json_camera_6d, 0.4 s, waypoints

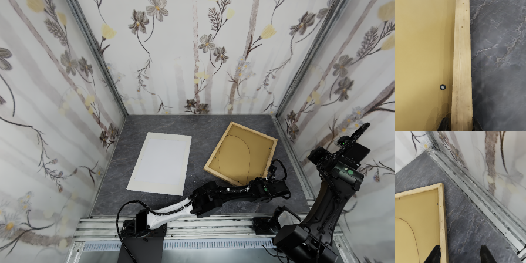R 519 103 697, 31 -13 94, 77 62 -17, 33. L 362 277 885, 34 -2 94, 87 38 -30, 20. Camera 880, 1 -64 -77
{"right": {"position": [0.519, 0.103, 0.697], "rotation": [0.563, -0.773, -0.291, 0.766, 0.621, -0.168], "gripper": 0.033}, "left": {"position": [0.362, 0.277, 0.885], "rotation": [0.356, -0.923, -0.144, 0.872, 0.383, -0.303], "gripper": 0.020}}

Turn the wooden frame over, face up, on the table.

{"right": {"position": [0.519, 0.103, 0.697], "rotation": [0.564, -0.773, -0.290, 0.765, 0.621, -0.168], "gripper": 0.033}, "left": {"position": [0.361, 0.279, 0.885], "rotation": [0.363, -0.922, -0.135, 0.871, 0.387, -0.302], "gripper": 0.030}}
